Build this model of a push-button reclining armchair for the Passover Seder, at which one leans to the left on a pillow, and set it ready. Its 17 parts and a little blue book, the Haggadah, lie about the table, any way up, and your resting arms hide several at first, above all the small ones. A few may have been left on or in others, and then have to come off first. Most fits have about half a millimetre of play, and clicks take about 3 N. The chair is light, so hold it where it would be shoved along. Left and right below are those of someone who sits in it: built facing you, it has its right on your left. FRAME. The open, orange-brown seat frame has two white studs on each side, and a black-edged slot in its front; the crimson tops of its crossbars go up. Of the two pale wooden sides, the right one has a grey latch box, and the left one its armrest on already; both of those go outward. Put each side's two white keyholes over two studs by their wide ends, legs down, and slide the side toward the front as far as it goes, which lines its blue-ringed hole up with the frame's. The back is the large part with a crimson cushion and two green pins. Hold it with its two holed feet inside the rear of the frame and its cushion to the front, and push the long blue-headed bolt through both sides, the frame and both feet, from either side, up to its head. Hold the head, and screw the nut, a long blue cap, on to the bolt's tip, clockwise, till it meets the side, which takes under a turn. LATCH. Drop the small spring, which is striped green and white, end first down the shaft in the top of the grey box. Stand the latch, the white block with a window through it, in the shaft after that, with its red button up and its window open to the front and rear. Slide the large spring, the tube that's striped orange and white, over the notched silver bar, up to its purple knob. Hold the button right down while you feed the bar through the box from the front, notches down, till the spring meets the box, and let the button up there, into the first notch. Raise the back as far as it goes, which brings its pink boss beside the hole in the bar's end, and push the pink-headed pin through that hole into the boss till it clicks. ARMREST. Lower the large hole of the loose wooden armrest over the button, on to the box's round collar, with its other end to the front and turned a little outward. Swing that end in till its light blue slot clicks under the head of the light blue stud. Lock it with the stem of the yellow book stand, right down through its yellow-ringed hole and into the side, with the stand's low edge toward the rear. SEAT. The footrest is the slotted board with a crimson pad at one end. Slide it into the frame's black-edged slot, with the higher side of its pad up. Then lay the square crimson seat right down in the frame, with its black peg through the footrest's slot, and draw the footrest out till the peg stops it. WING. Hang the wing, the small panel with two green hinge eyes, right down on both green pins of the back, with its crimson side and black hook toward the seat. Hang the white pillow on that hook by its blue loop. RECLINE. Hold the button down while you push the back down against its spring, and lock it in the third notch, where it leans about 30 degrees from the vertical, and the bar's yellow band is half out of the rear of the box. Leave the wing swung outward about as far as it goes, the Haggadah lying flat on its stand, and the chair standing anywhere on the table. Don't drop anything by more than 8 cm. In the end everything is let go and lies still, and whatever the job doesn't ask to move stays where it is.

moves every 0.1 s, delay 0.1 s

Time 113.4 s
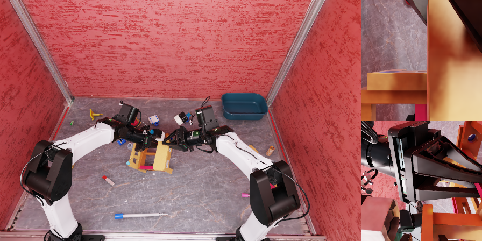C551 R488668356409540502540590517020 L484685366580560500484522404012

R507491526500500499500
R508493526
R509506522498497499500
R510518520497497500500
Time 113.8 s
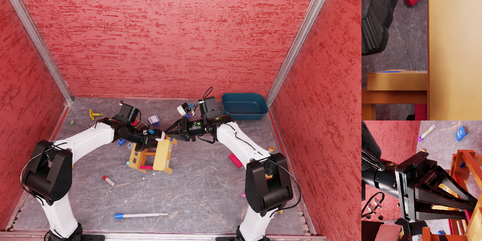C551 R491665367409542506542589519020 L484685366580560500484522404012

R509528517496497500500
R507529514496497501500
R503517508498496502500
R499511505500496503500
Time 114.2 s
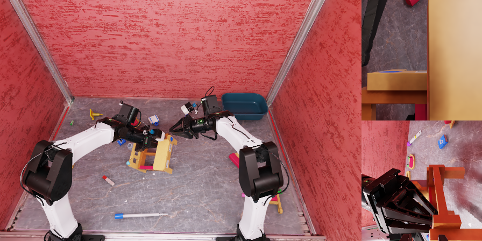C551 R494675375410544505544588516020 L484685366580560500484522404012

R497508504500496503500
R496507503500497503500
R494507500499497503500
R492505497499498503500
